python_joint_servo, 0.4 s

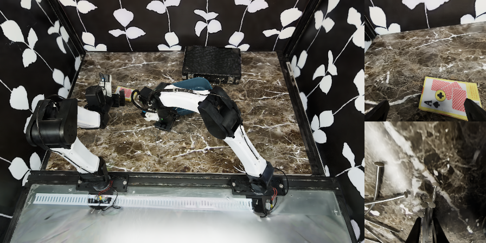R joints 56 133 107 -67 1 -15, 244 57 14, -2 -4 -100, 94 -33 0, 11. L joints 4 92 25 45 1 9, 403 324 80, 92 4 -40, -1 -99 -12, 95. Camera -193 -35 842, 50 3 -87, 3 -100 -2
right.servo_j([0.986, 2.325, 1.869, -1.177, 0.018, -0.261])
right.gripper.move(0.011)
left.servo_j([0.068, 1.606, 0.438, 0.777, 0.018, 0.156])
left.gripper.move(0.095)

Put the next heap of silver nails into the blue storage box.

right.servo_j([0.940, 2.028, 1.782, -1.137, -0.036, -0.474])
right.gripper.move(0.000)
